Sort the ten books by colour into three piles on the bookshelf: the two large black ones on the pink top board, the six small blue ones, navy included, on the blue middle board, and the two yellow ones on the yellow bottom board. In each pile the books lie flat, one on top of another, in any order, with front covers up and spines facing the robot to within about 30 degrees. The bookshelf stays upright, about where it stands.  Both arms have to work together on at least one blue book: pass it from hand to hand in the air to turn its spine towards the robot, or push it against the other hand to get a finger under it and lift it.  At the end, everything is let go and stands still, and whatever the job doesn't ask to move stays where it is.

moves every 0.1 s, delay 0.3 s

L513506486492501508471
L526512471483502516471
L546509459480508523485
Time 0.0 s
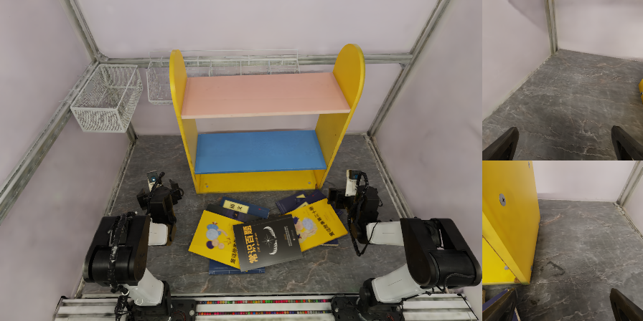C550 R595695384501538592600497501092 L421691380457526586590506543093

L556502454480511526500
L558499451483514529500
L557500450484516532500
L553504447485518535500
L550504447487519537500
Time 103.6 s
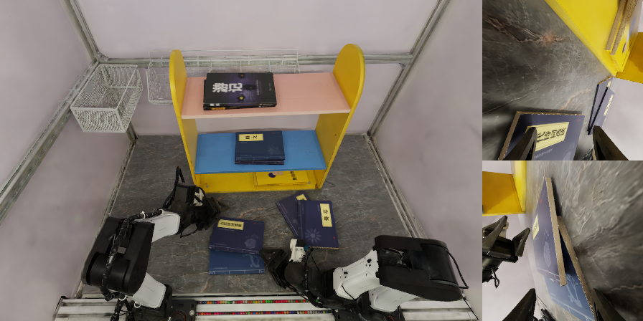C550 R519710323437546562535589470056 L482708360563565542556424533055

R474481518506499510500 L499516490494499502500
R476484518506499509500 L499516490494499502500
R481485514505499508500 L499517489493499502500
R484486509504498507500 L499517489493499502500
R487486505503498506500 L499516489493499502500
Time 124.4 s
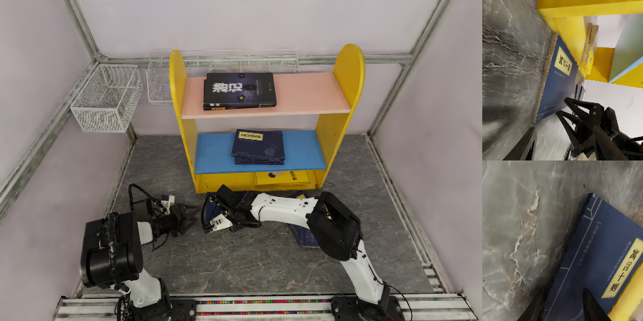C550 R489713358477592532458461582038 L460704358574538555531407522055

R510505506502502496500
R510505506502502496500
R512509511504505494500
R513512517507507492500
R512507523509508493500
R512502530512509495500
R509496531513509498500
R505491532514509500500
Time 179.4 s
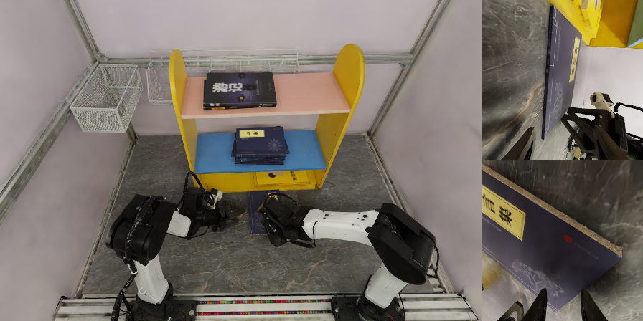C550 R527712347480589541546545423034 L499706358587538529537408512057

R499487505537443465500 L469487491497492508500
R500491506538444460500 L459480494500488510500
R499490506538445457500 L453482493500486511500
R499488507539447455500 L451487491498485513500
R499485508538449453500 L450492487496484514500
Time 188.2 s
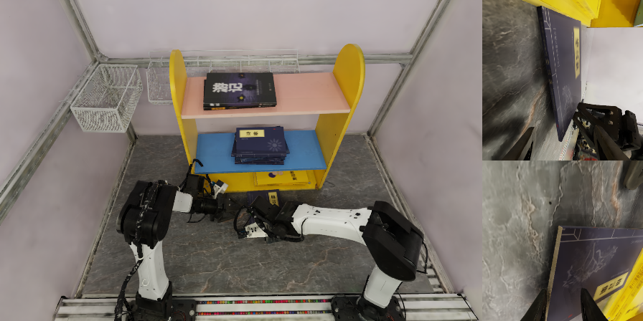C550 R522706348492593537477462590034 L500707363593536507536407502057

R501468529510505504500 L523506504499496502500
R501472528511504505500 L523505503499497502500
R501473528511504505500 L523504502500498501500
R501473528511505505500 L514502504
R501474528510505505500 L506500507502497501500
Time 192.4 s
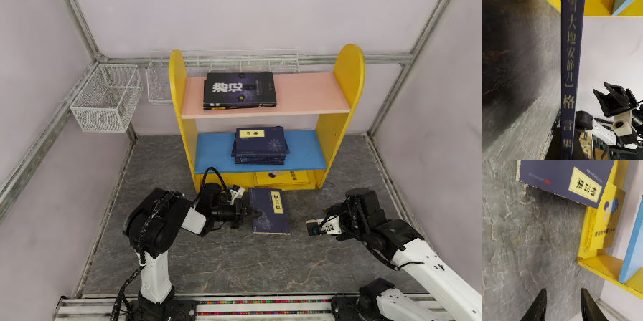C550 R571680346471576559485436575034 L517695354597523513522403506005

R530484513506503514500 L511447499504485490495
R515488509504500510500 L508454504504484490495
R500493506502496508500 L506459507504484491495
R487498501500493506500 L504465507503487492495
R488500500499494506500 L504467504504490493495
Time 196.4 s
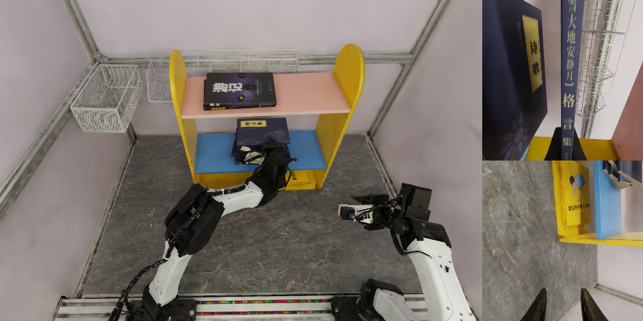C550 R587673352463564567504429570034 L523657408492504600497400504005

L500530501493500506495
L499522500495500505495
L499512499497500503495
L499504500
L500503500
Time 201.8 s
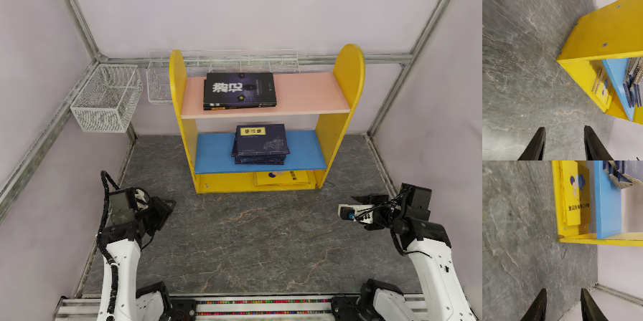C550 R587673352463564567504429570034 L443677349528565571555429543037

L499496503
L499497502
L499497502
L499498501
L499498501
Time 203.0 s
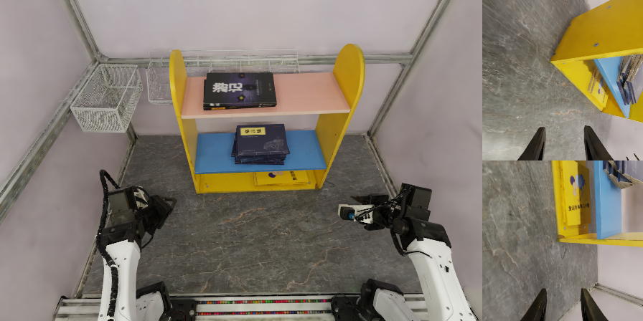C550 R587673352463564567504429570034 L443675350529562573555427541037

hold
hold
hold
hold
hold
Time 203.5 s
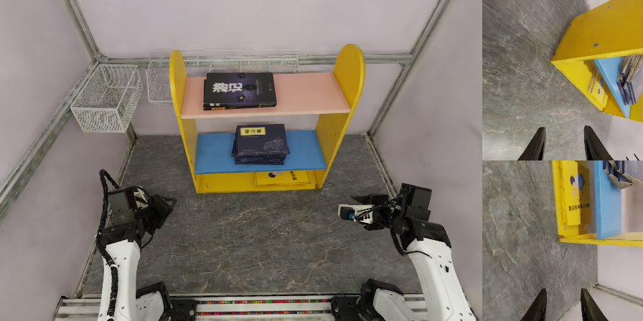C550 R587673352463564567504429570034 L443675350529563572555427541037

hold
hold
hold
hold
hold
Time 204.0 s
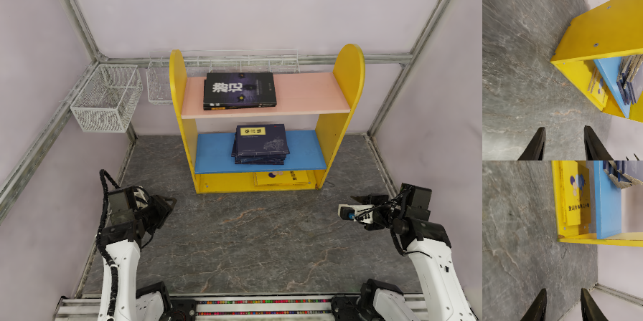C550 R587673352463564567504429570034 L443675350529563572555427541037

done
